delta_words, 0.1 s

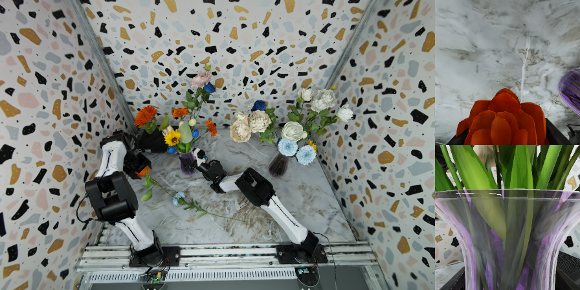R -152 733 559, -79 -33 52, 55 0 83, 75. L -339 739 450, 18 98 10, 63 -20 75, 57. Camera 881, 1 76 64, 100 -1 0

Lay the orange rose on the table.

R right 0 tipaway 0 close 6 L left 4 down 32 away 12 tipnear 5 ccw 6 tipright 1 close 5
